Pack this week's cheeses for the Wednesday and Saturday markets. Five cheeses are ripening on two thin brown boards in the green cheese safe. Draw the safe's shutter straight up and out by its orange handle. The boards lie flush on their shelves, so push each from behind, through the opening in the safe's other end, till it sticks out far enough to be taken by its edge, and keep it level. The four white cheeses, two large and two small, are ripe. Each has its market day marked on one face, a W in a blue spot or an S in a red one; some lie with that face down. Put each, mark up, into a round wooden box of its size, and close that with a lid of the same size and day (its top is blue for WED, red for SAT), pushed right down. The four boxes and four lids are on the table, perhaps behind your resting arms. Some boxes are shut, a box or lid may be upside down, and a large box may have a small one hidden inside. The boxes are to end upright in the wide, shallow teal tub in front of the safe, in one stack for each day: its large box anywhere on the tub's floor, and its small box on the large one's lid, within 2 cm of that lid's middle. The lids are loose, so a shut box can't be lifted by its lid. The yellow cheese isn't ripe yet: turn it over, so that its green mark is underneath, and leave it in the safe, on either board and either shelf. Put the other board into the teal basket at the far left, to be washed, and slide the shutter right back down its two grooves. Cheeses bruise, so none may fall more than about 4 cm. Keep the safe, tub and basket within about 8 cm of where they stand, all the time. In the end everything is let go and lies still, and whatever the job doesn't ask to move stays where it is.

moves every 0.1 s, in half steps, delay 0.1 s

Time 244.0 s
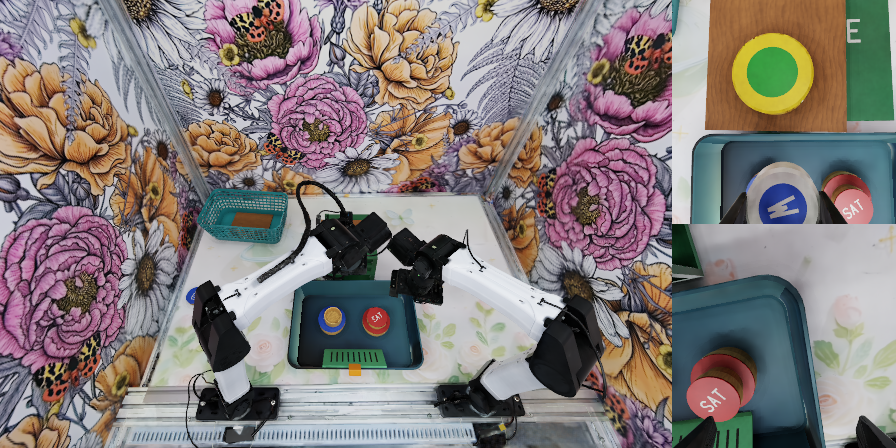C550 R545691339500599513598503480082 L499670353498588548600503498041

L474534436508490497490
L483518451509492495490
L485518451510492493490
L481522450510492493490
L473536437509492495490
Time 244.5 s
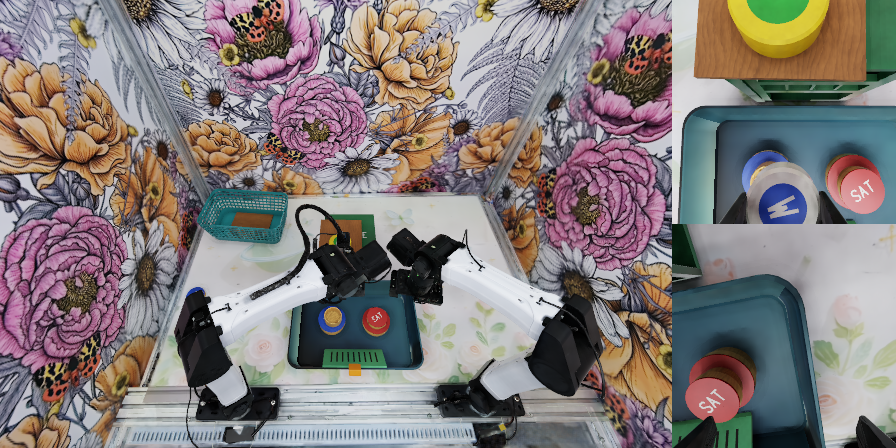C550 R545691339500599513598502480082 L497678343498587548600503500041

L480522452508492497490
L481522454509490495490
L480522456509490495490
L473530448508492497490
L477524454508492497490
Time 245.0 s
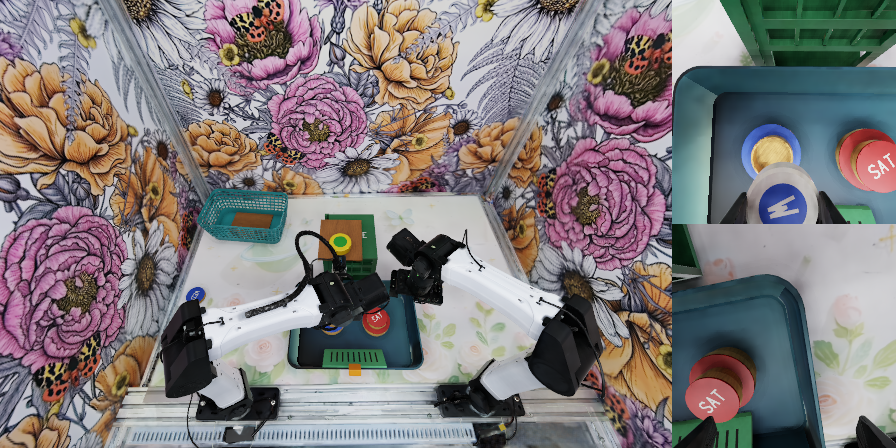C550 R545691339500599513598502480082 L495686331497587549600503500041

L480510471508492497490
L481506478508492497490
L479506479508492497490
L477508478507494499490
L478506481507494499490
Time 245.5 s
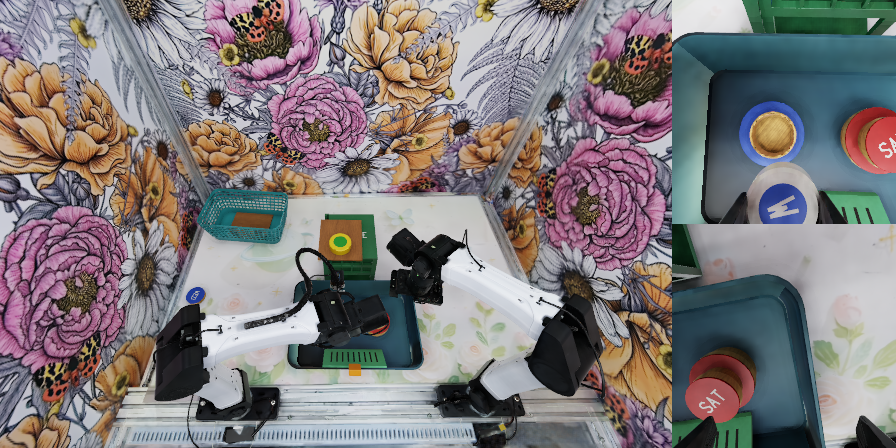C550 R545691339500599513598502480082 L494691325498587549600501502041

L478502486506494501490
L478502486506494501490
L478502486506496501490
L476504485506496501490
L476500489506496501490
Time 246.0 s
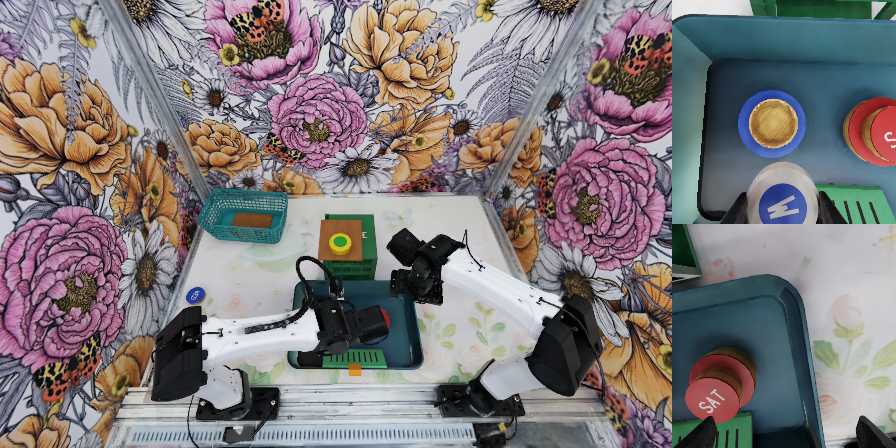C550 R545691339500599513598502480082 L494693322498587550600500503041

L478496495506496501490
L479494497506496501490
L479494497505496502490
L479494497507498503490
L479494497507498503490
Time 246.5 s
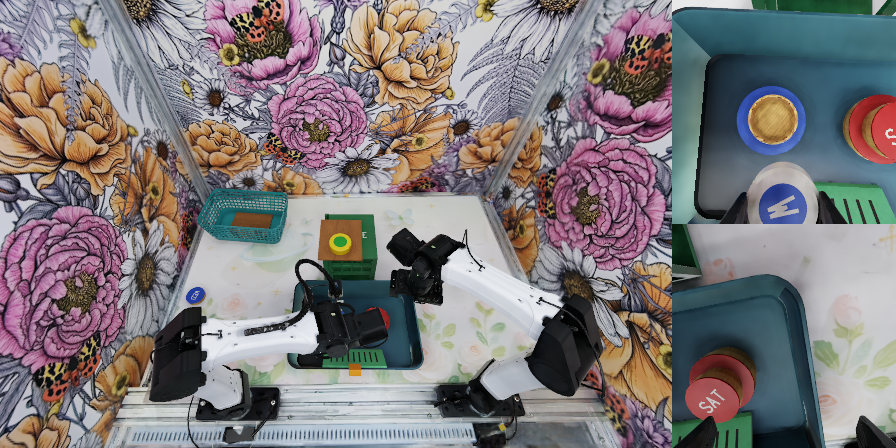C550 R545691339500599513598502480082 L494693321499587550600499503041

L479494497505498502490
L485496500
L489498500
L492502499
L496502498
